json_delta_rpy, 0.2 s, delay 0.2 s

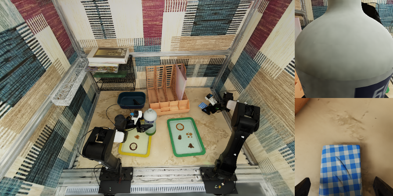R 484 -382 30, 54 39 -75, 58 -81 -1, 91. L 255 98 199, 15 -99 5, -99 -15 1, 66. Camera -160 91 882, 66 3 -75, 1 -100 -3

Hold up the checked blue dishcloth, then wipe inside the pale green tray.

{"right": {"position": {"x": -0.3, "y": 0.5, "z": -0.6}, "grip": 1.00}, "left": {"grip": 0.28}}
